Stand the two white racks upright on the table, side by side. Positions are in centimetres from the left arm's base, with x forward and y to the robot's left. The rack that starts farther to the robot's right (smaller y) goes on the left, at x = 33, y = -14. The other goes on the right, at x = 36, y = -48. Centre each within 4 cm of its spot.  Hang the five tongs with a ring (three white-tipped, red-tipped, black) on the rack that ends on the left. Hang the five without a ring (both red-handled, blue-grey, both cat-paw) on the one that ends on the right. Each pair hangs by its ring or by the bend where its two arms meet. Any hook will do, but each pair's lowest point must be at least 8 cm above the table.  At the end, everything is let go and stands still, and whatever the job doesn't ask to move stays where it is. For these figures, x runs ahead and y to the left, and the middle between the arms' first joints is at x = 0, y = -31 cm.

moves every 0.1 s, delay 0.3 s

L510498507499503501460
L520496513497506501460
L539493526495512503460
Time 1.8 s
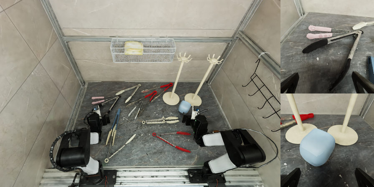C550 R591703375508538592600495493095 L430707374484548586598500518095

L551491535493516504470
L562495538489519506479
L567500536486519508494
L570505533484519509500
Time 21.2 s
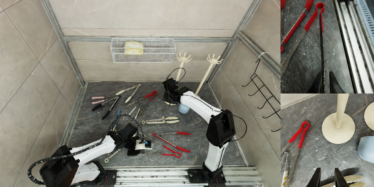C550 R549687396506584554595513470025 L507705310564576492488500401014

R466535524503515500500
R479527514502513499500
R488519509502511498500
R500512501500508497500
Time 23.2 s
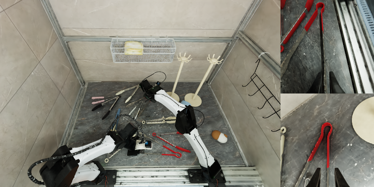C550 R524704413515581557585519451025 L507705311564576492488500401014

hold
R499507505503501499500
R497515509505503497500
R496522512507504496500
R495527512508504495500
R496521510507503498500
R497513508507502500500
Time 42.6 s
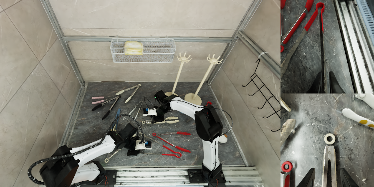C550 R521712365455589494491503600045 L507705311564576492488500401014

R500513500
R501507500
R501506499
R502506497500502499460
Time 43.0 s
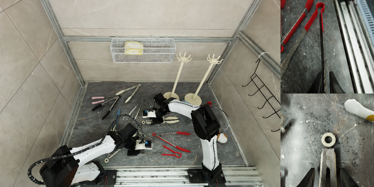C550 R521718365454589494491502600045 L507705311564576492488500401014

R502506497499502499460
R502505497499502499474
R503505497499501498475
R504505497499501498475
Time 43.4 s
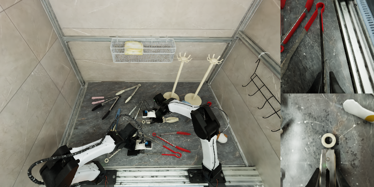C550 R520718366453588495492501600027 L507705311564576492488500401014

R504504497
R504492497
R503480498
R504460497
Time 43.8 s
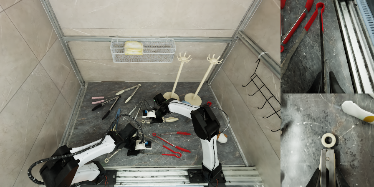C550 R520718366453588496493500600026 L507705311564576492488500401014

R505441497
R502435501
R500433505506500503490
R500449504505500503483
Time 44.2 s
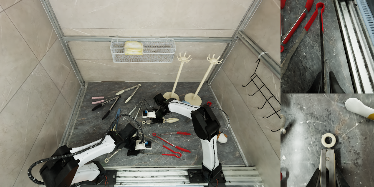C550 R521717364455589493493505600026 L507705311564576492488500401014

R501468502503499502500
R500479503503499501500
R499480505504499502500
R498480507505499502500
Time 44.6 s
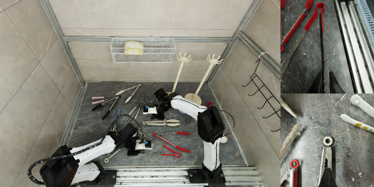C550 R521705364455589494494504600000 L507705311564576492488500401014

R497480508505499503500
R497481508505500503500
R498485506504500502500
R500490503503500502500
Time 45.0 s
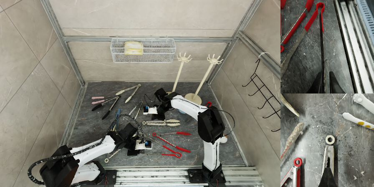C550 R522704363456589492494505600000 L507705311564576492488500401014

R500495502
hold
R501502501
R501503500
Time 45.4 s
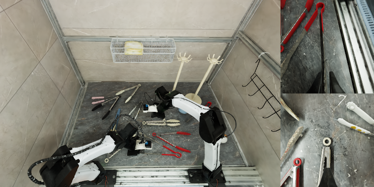C550 R521699364454589496494501600000 L507705311564576492488500401014

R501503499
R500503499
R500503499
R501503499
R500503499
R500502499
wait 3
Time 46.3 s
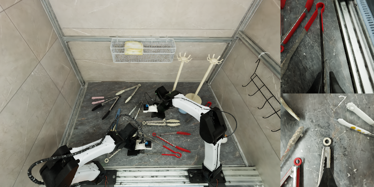C550 R521699364454589496493501600000 L507705311564576492488500401014

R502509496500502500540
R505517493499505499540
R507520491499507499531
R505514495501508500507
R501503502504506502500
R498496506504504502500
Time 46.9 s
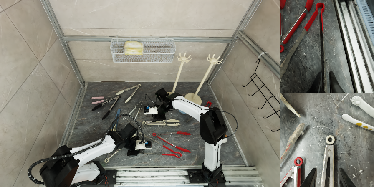C550 R523704362455589494495504600040 L507705311564576492488500401014

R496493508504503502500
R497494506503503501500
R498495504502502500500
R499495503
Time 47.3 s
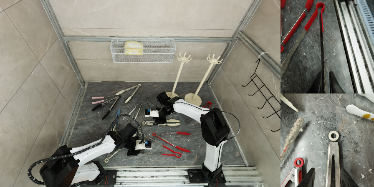C550 R524708360455589496499504600045 L507705311564576492488500401014

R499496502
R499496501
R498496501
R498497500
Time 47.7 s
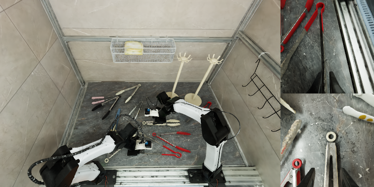C550 R524707361455589498500502600045 L507705311564576492488500401014

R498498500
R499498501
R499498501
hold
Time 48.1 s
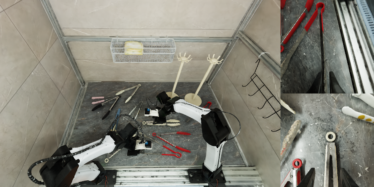C550 R524707361455589499501502600045 L507705311564576492488500401014

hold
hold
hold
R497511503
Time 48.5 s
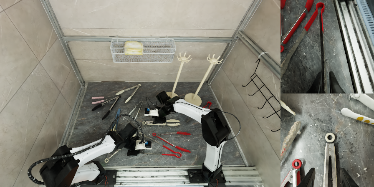C550 R524706361454589499501501600045 L507705311564576492488500401014

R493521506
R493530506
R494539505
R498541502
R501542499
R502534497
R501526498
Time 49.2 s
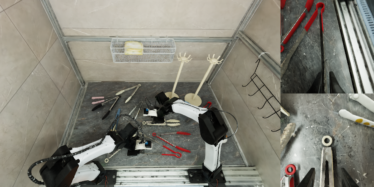C550 R522710363453588501500499600045 L507705311564576492488500401014

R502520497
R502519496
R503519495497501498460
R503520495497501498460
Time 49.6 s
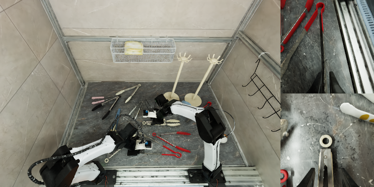C550 R521715364453588501500499600045 L507705311564576492488500401014

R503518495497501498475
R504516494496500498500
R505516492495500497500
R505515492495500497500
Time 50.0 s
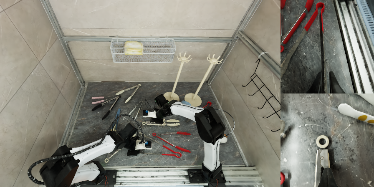C550 R521715365452588503501498600000 L507705311564576492488500401014

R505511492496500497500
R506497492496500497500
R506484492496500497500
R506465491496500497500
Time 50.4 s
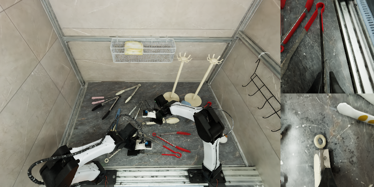C550 R520717365452587503501497600000 L507705311564576492488500401014

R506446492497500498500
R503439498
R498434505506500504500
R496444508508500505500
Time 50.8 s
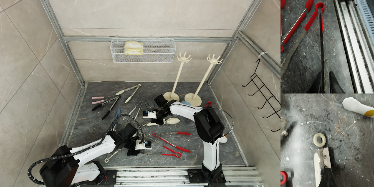C550 R522716362456590497501504600000 L507705311564576492488500401014

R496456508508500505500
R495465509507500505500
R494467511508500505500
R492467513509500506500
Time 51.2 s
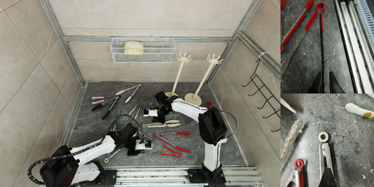C550 R524708360458591494501508600000 L507705311564576492488500401014

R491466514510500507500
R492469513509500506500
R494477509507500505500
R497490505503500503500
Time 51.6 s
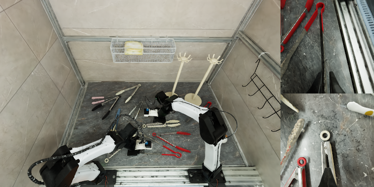C550 R524706360458591494501508600000 L507705311564576492488500401014

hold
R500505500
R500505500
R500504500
